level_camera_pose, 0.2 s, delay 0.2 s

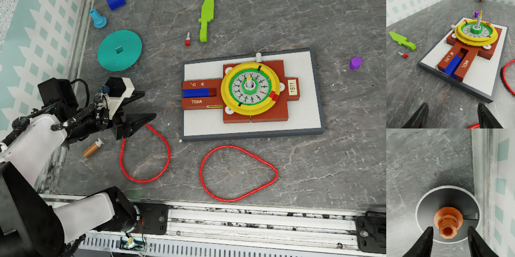R 555 648 436, 4 98 17, 98 0 -20, 44. L -238 603 272, 78 47 42, 47 2 -88, 58. Camera 712, -19 93 32, 98 20 0
R639662359504598517598500480044 L440651318578547542547502412058

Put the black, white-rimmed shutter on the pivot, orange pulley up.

R638663359504598517598500479044 L440651318578547542547502411059
